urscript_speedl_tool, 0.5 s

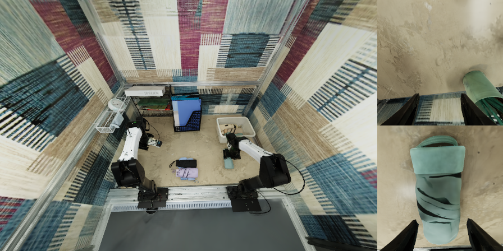R 314 840 346, 1 100 -2, 100 -1 -5, 70. L -295 703 387, -2 100 6, -21 6 -98, 60. Camera 889, -1 78 63, 100 1 0

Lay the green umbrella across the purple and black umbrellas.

speedl(in_tool([-0.001, 0.001, 0.032, 0.00, 0.00, 0.00]), a=5) # right
rq_move(53) # right
speedl(in_tool([0.000, 0.000, 0.000, 0.00, 0.00, 0.00]), a=5) # left
rq_move(83) # left
